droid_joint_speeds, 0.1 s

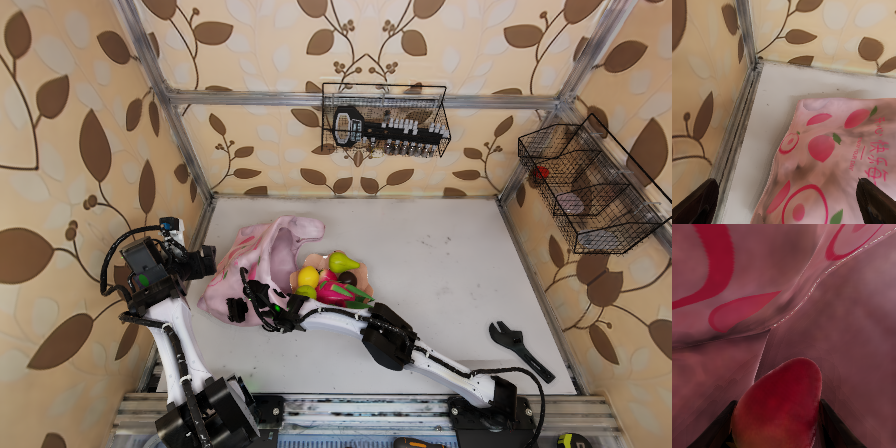R joints 67 164 140 -1 -3 36, 273 383 53, 30 85 -43, 67 -51 -55, 53. L joints 35 62 54 -30 27 15, 307 430 254, 84 4 -55, 10 -99 7, 93. Camera -140 83 917, 63 -1 -77, 0 -100 1

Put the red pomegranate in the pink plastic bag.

[-0.01, -0.01, -0.01, 0.00, 0.00, -0.01, 0.45, 0.00, 0.00, 0.00, 0.00, 0.00, 0.00, 0.00]
